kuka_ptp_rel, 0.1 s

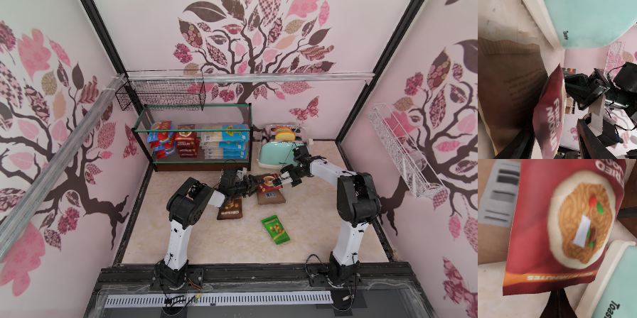R joints 11 113 79 -36 -22 -105, 416 -160 58, 24 42 -87, 81 40 42, 0. L joints -30 122 56 48 41 -79, 381 -44 79, 29 -93 -23, 8 -22 97, 47. Camera -123 61 883, 64 0 -77, -2 -100 -1

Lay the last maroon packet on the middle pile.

R: PTP_REL {A1 0.07, A2 0.09, A3 0.09, A4 0.06, A5 0.02, A6 0.05}
L: PTP_REL {A1 0.06, A2 0.06, A3 0.03, A4 0.02, A5 0.01, A6 0.00}
L: GRIP(47.2)
